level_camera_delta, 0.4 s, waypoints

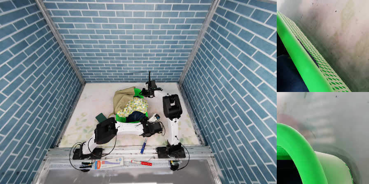R 33 795 650, -63 66 40, 75 66 10, 15. L 68 794 389, -3 52 85, 56 71 -42, 17. Camera 879, 1 76 65, 100 -1 0

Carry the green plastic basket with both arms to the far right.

R505459498497501504485 L502449496497503507483
